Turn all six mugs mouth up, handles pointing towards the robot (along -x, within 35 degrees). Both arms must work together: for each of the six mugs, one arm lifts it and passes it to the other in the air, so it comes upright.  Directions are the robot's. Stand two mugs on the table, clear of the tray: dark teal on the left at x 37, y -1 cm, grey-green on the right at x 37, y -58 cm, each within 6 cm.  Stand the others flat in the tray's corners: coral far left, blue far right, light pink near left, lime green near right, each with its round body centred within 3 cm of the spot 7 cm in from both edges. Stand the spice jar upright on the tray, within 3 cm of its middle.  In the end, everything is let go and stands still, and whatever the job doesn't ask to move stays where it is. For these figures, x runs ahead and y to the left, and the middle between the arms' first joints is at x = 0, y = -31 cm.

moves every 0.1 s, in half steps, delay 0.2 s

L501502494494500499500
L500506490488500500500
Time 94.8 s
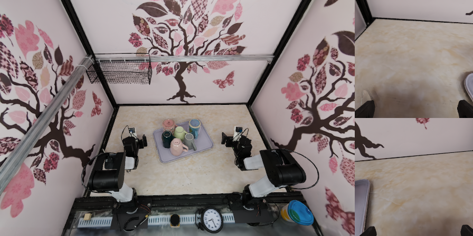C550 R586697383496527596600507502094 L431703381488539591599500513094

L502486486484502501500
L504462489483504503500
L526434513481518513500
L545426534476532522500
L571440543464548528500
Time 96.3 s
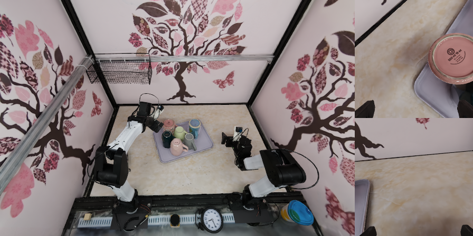C550 R586697383496527596600507502094 L467679394522578559574526438094

L602502421458584521500
L597504412456584519500
L595506403457584515500
L589508400459582511500
L583512399462578509500
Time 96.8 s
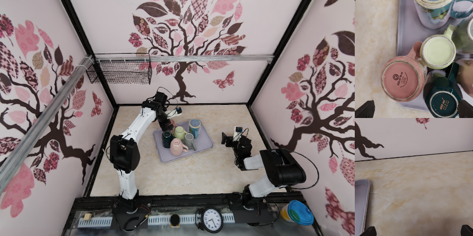C550 R586697383496527596600507502094 L486677389531590532536520409094

L574514416469566505500
L567518431473554501500
L544522447478536500500
L527522460482522501500
L512516470486512499500
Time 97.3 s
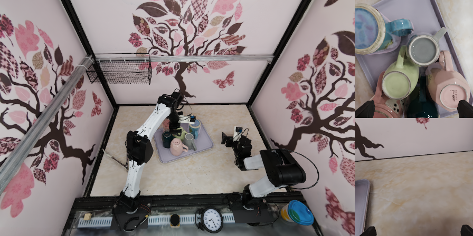C550 R586697383496527596600507502094 L505679378533594502489506401094

L506506477488506498500
L506504479490504498500
L506504481490504498500
L506504481490504498500
L506504479488504498500
L506504481490504498500
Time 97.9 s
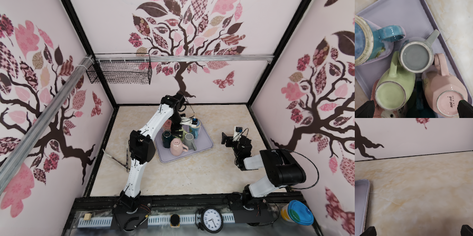C550 R586697383496527596600507502094 L507681376532595498484504401094

L504504487492502499500
L503502492
hold
hold
hold
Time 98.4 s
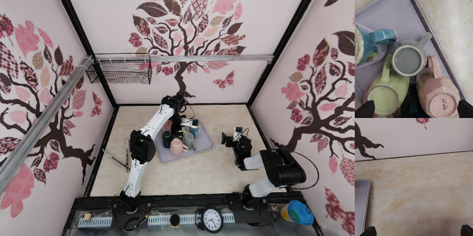C550 R586697383496527596600507502094 L508681373533594493482499402094

L501498504
L501498504
L501498504
hold
hold
hold
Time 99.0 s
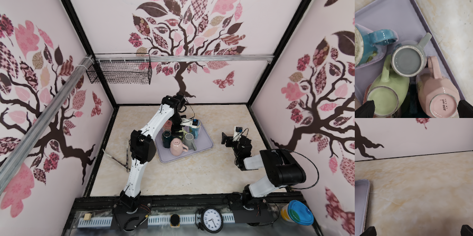C550 R586697383496527596600507502094 L508681374533594493482499402094

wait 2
R494504499495498507500 L505508505501498504500
R490508498488496512500 L512514510503496507500
R483498505484492532500 L535536521507498507500
R475478516483488548500 L554554528509498508500
R472456530482486566500 L551572523509498508500
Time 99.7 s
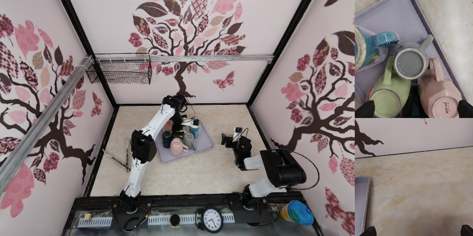C550 R585699382494531595599510503094 L510682374533594493482499402094

R474450532478486577500 L540578517507498505500
R475450524473486584500 L521574508505496505500
R474452518468484586500 L515570505506496503500
R474450510464484587500 L511556506506496503500
R475444506464484589500 L511540506508496501500
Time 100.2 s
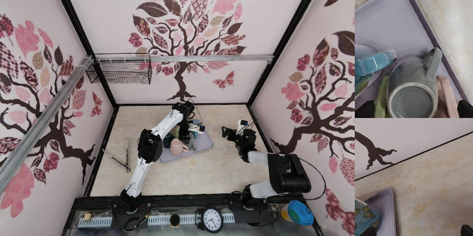C550 R583691388479533592590543505094 L518695374529595492480498402094

R478436498462484589500 L509522508508496501500
R479430492460484586500 L501518506506496501500
R482424489458484584500 L497508508506496503500
R483418483456484584500 L495506505506498503500
R486416477455484583500 L493502505
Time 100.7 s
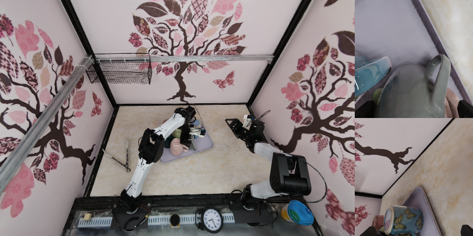C550 R582682391457534583557582496094 L520704373528595491481497402094

R487412473453484583500 L493502505
R487408469451482581500 L491498504504498503461
R490406468451480581500 L489494506504498503461
R492406468452480573500 L489494504504498503479
R495412471455482567500 L489494504504498503482
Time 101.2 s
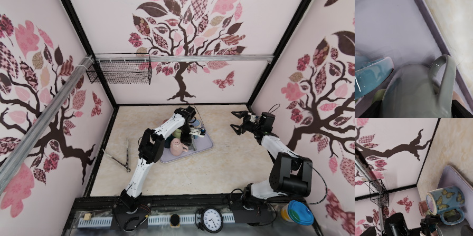C550 R582668390437528573514596475094 L520704374529596493481498402076

R494424479462484554500 L492484499504498503482
R495438485468486545500 L493474495504498501482
R491458492476488530500 L494446491
R490474498484490521500 L495418483507496497490
R492486499490494512500 L496370475511496494490
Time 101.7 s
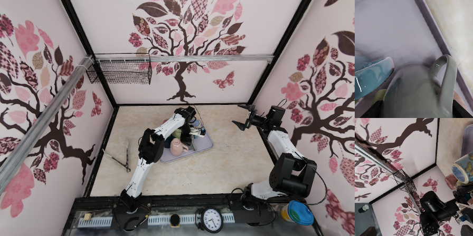C550 R582652387423517562481586453094 L520704374529596493481498402073

R494490499494494509500 L503330472519498487490
R496488499499496506500 L534280490529496465490
R498488500 L560254505538494446490
R498488502 L590272530538492426490
R498490500 L610300546532494414490
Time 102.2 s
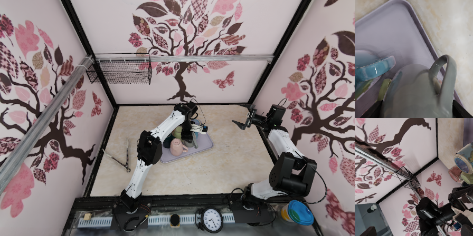C550 R581650387421515560476582447094 L521691371529595495482501402073

R498490502 L621334560525502407490
R500492502 L629346574524508401490
R500494502 L626362578524516399490
R500494502 L615374582524522399490
L592380574528528403490
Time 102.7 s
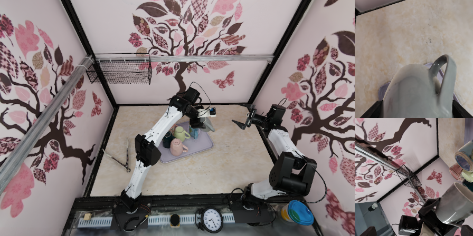C550 R581650386420514559475581447094 L539660378566574512491524403073

L576382562531536406490
L557400545534540415490
L541414530534544423490
L528434515532540437490
L517448509532536449490
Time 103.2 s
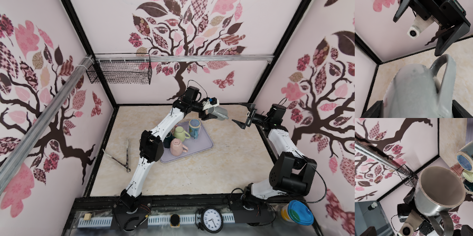C550 R581649387420514559476582448094 L556653391594534506494532405073

L511454504529526463490
L510454502526518470490
L502440500525510476490
L496426499526506478490
L492418497526504480490
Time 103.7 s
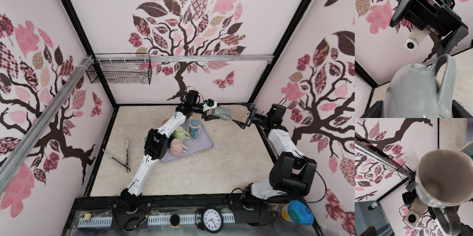C550 R581649387420514559476582448094 L563658394599513490486536408073

L492420497526504482490
L492428499524502482490
L492434501521502484490
L492444501519500487490
L492454501516500489490
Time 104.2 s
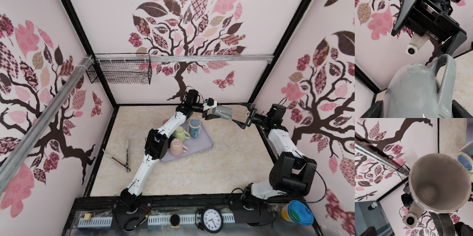C550 R581649387420514559476582448094 L563655394599510488485539409073

L493462503512498492490
L493470503509498496490
L494478501505498497490
L496484499
L498492498
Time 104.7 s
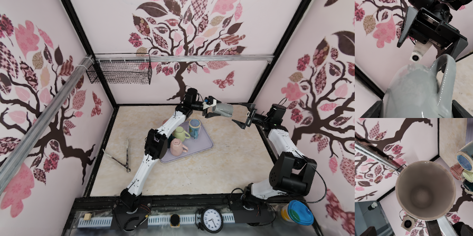C550 R581649387420514559476582448094 L563651394599506488486546412073

L499496496
L499496496
L501496496
hold
hold
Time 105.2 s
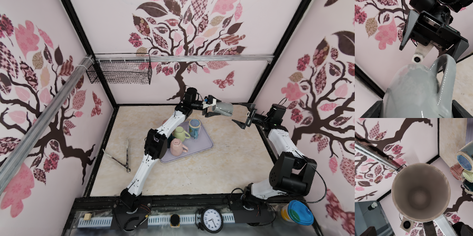C550 R581649387420514559476582448094 L562649395599505488487548413073

L502504500
L502506500
L502506500
L502506500
hold
hold
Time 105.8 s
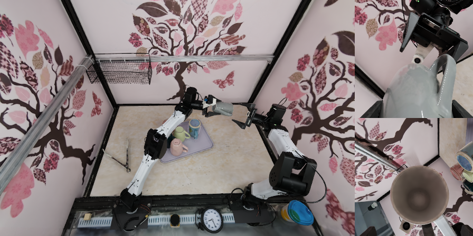C550 R581649387420514559476582448094 L562648394599505488487548413073

hold
R498500510500502498500
R496500520502504498500
R480506533
R462510542
R450510542
R452508538502502500500
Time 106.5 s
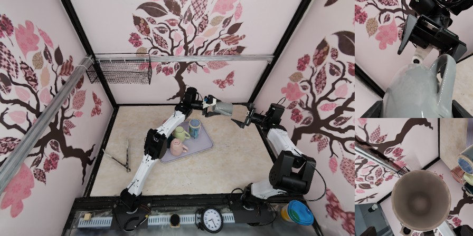C550 R580650389421514560475582448094 L562649395599505489488547413073

R464504532502502500500
R471504527
R480502521502502500500
R485496516
R492494511
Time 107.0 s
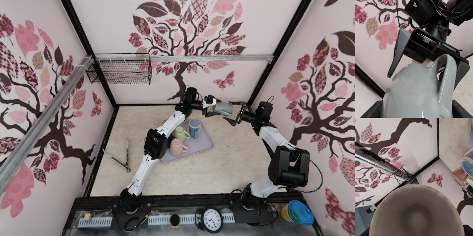C550 R571653395420515559476581446094 L562649395599505489488547413073

R497492508
R497492506
R497494506
R497494506
R497494504
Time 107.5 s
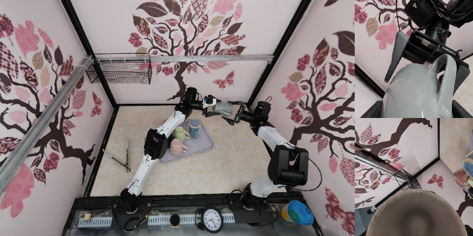C550 R570653396421515559475581447094 L562649395599505489488547413073

R498496502
hold
hold
hold
hold
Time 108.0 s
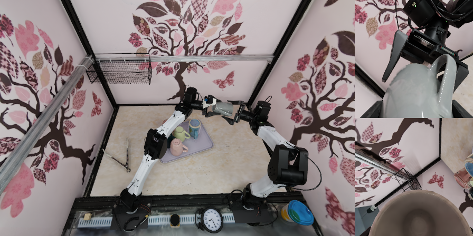C550 R569653397421514559475582448094 L562649395599505489488547413073

R500500500498498500467
R500500500498498500467
R500498500500498500481
R500498498500500500481
R500498498500500500481
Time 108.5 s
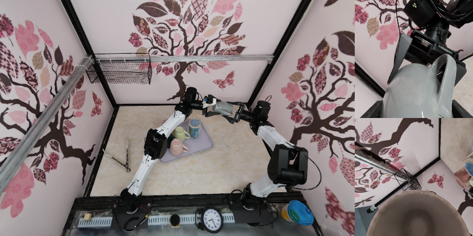C550 R569653397421514559476581447080 L562648395599505489488548413073

L500502498500502500521
L500502498500502500521
L500502498500502500517
R500494500 L500504500
R500492500 L500506502
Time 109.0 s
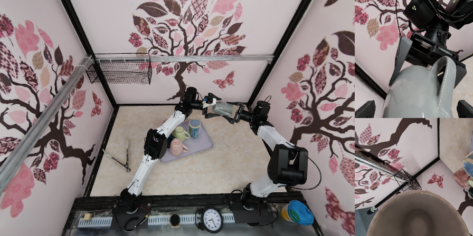C550 R569654397421515559475580446080 L562648395599504489488548413093

R500492500 L500508502
R503500505510504492490 L487502504
R506508511513508482490 L474500508502500500500
R507522518518516467490 L448498507
R505536519523520453490 L423500511502502500500
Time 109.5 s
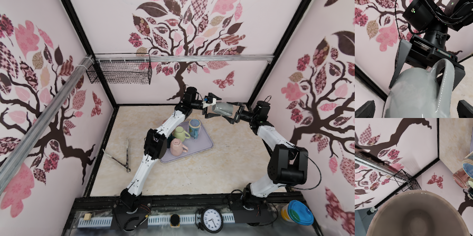C550 R570654397421516560476581447080 L562647394599504488487548413093

R503546515524522437490 L409514530482486507500
R506554509526522425490 L410528549463472516500
R513556498525518417490 L458546543441462522500
R518554489524516413490 L504558535428456528500
R524556480521510408490 L528574527419450530500
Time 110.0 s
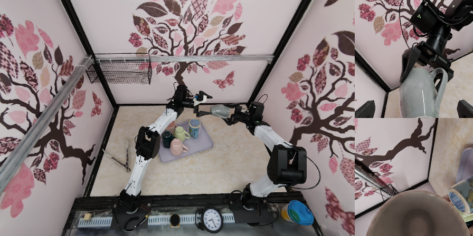C550 R569661401433529568494590457080 L549646396599506491490544411093

R527558474517508407490 L537584519415446533500
R532558469513502407490 L528582515418440536500
R537556466511498406490 L513574517422436537500
R542552461507494406490 L498572514427432536500
R542546459505492405490 L488574510430428536500
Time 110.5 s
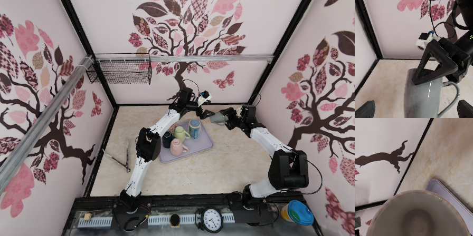C550 R571673398459552575545583467080 L552655400596525514514500401093

R541542454503488405490 L477580502434424539500
R539538452501486407490 L470580495438422540500
R543534453498484412490 L457578488444420541500
R547530454496486418490 L444576484450418542500
R546526458495486424490 L429572479457414545500
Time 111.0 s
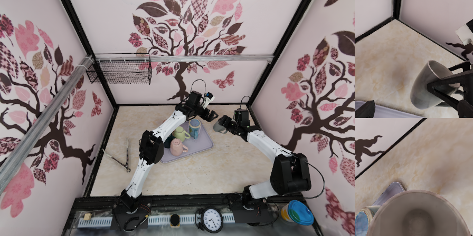C550 R574682392482566573582551473080 L553664399581550532549474417093

R544524459494488430490 L419566473465410547500
R534524470498490445490 L408556469475408546500
R526526478504494456490 L399550465485408550500
R521540484503498470490 L396538469495412548500
R518546491506500481490 L395524475506416546500
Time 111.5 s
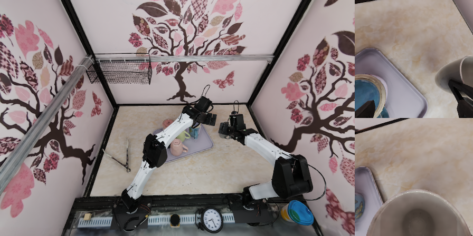C550 R579689385504572569598510484080 L545675391543577547588475460093

R515542497506502489490 L415526489511432539500
R514540501505504493490 L431532498514446533500
R513534498503504492490 L446542509510464526500
R513526498501504492490 L453554512504476523500
R516516499503506494490 L460556509498484522500
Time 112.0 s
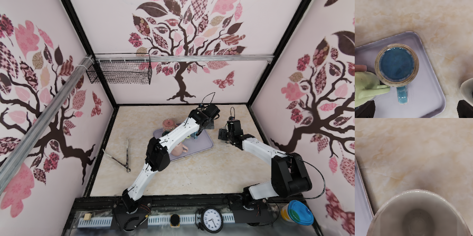C550 R580698383507573568599502487080 L535676386509580560600491496093

R518510499503506494490 L470544507499490518500
R517508497503506494490 L479532506501492514500
R515508497501506494490 L479534506499492514500
R513510494501506494490 L479534504499492514500
R515510495501506494490 L479532504499494514500
